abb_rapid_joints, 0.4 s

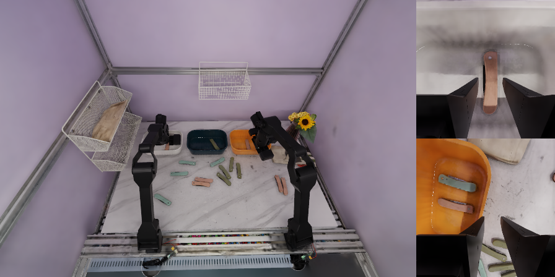R joints 14 122 111 -73 6 91, 429 -213 103, 13 -8 -99, -97 -23 -11, 23. L joints 1 133 108 -43 0 1, 536 315 30, 37 1 -93, 1 -100 -1, 35. Camera -123 84 881, 63 -2 -77, -2 -100 1
T_ROB_R: MoveAbsJ [14.4,122.1,111.1,-72.9,6.4,90.9], vmax, fine, tool0;
T_ROB_R: g_MoveTo 23.4;
T_ROB_L: MoveAbsJ [1.1,133.2,108.1,-43.2,0.1,0.8], vmax, fine, tool0;
T_ROB_L: g_MoveTo 35.1;

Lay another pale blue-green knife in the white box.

T_ROB_R: MoveAbsJ [10.7,100.8,79.9,-58.2,9.2,49.6], vmax, fine, tool0;
T_ROB_R: g_MoveTo 34.2;
T_ROB_L: MoveAbsJ [1.0,130.0,107.3,-45.6,-0.4,-0.7], vmax, fine, tool0;
T_ROB_L: g_MoveTo 34.0;
